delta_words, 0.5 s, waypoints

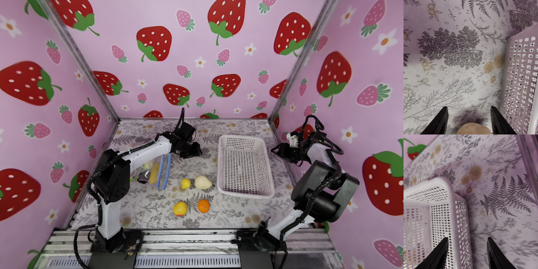R 393 663 422, -33 78 54, 85 49 -19, 50. L -30 694 432, 45 87 23, 89 -44 -7, 50. Camera 796, 0 77 64, 100 0 0

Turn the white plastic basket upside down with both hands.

R left 25 up 11 near 4 tipaway 1 ccw 5 tipleft 6 L right 60 up 27 away 22 tipaway 3 ccw 1 tipright 9 open 1
